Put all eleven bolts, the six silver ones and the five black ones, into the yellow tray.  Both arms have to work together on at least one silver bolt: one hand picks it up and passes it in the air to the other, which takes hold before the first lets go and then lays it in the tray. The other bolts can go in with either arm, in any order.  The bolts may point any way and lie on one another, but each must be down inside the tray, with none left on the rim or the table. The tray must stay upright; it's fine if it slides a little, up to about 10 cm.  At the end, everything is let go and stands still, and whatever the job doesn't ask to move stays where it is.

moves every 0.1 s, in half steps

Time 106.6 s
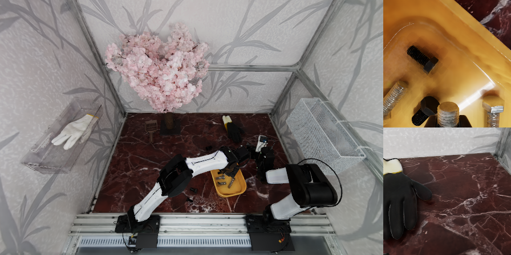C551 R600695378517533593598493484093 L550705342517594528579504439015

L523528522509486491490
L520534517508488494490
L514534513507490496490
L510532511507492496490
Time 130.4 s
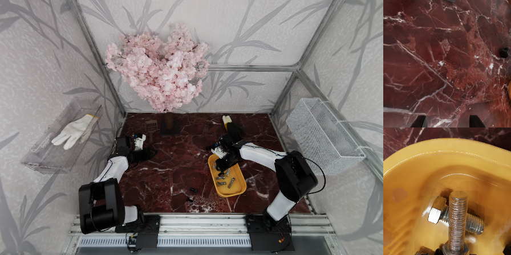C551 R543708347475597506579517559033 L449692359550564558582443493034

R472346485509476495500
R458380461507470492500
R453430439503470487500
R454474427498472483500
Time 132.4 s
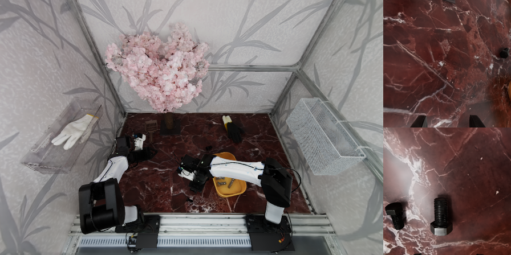C551 R510704320488599504538501592043 L449692359550564558582443493034

R480506506504496500500
R483510502504496498500
R483510502504494498500
R484502504
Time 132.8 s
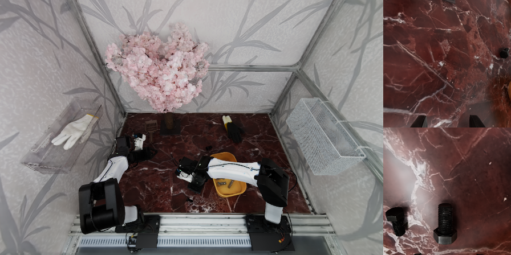C551 R508706319489599504535500594043 L449692359550564558582443493034

R486496507
R488494508
R489494510
R491494509
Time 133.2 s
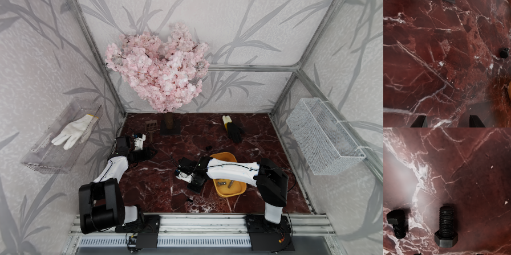C551 R508706319489599505534499594043 L449692359550564558582443493034

R493494508
R497496504
hold
hold
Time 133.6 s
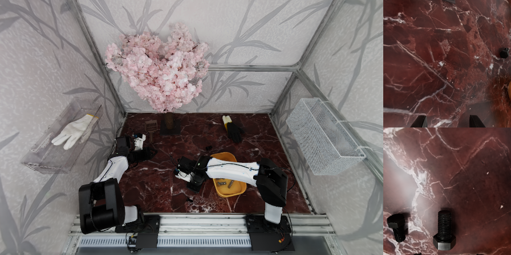C551 R507706320487599506534498594043 L449692359550564558582443493034

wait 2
R498524496
R495542496
R495554494
R498546492
R501542493
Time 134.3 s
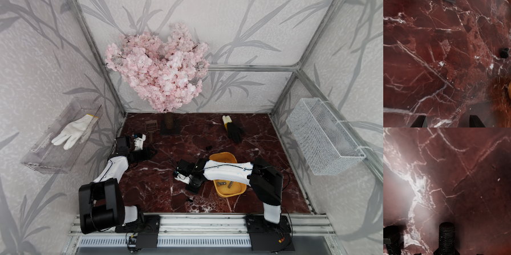C551 R505712319488599506534498594043 L449692359550564558582443493034

R499534498
R501536497
R503536496
R504534495
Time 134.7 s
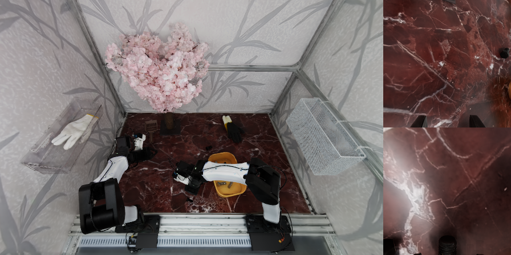C551 R504715320488599506533498594043 L449692359550564558582443493034

R504530495
R504526495
R504526495
R504522495
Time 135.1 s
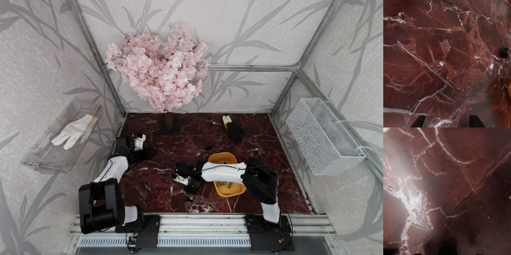C551 R503717320487599506533498594043 L449692359550564558582443493034

R504520495
R506516495
R506512495
R506510495
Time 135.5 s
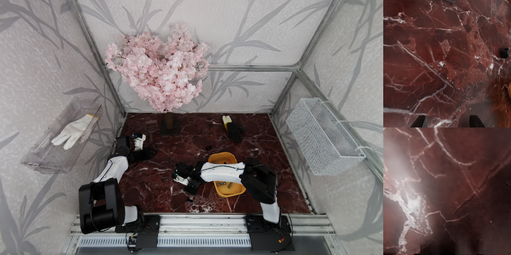C551 R503718320487599506534498594043 L449692359550564558582443493034

R506510495
R509510495
R509508495
R505504497
